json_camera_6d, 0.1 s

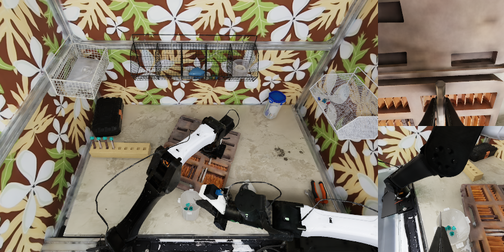R 34 242 647, -85 0 53, 37 -72 59, 2. L 105 140 952, 5 56 83, 92 31 -26, 10. Camera 885, 0 -63 -78
{"right": {"position": [0.034, 0.242, 0.647], "rotation": [-0.384, -0.693, -0.610, 0.367, -0.721, 0.588], "gripper": 0.002}, "left": {"position": [0.105, 0.140, 0.952], "rotation": [0.399, -0.768, 0.501, 0.916, 0.306, -0.261], "gripper": 0.010}}

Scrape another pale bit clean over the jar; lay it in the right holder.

{"right": {"position": [0.034, 0.242, 0.647], "rotation": [-0.385, -0.694, -0.609, 0.367, -0.720, 0.588], "gripper": 0.000}, "left": {"position": [0.104, 0.146, 0.957], "rotation": [0.390, -0.781, 0.488, 0.919, 0.295, -0.262], "gripper": 0.000}}
